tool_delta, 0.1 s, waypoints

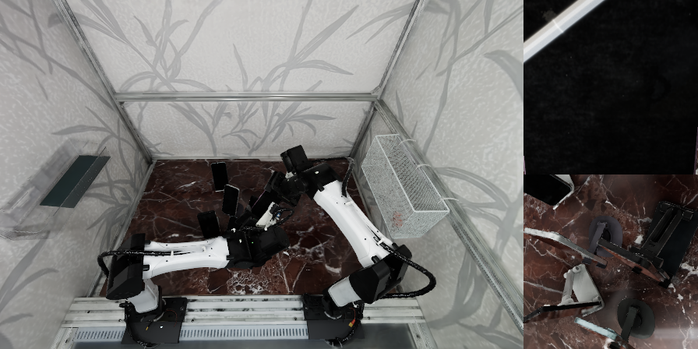R 48 610 433, -41 82 39, 81 53 -27, 71. L -9 666 375, 4 37 93, 80 54 -25, 93. Camera 890, 0 76 64, 100 0 0

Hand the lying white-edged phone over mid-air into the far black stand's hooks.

R507493495501502500485 L481498490500499501501
